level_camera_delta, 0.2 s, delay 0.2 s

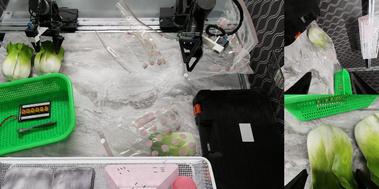R -409 653 480, -9 66 -74, -99 -2 10, 84. L 160 534 338, -22 23 -95, -38 -91 -13, 73. Camera 716, 0 92 38, 100 0 0

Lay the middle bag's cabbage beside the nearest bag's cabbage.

R501492498497500499501 L500500500500500500501
